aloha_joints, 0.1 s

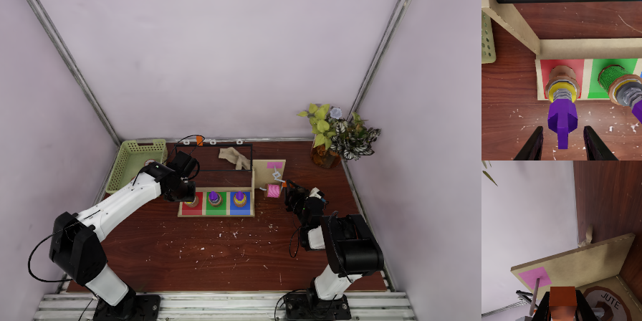R joints 4 95 18 69 -12 102, 391 -249 131, 95 26 -16, -20 17 -96, 20. L joints -30 96 81 -58 -10 -29, 333 141 157, 34 0 -94, -1 -100 -1, 40. Camera -112 -68 900, 63 0 -77, -1 -100 -1
[-0.527, 1.678, 1.421, -1.021, -0.178, -0.499, 0.44, 0.069, 1.650, 0.316, 1.197, -0.210, 1.774, 0.21]

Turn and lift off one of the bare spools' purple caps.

[-0.527, 1.678, 1.421, -1.021, -0.178, -0.499, 0.43, 0.063, 1.665, 0.323, 1.204, -0.223, 1.779, 0.00]
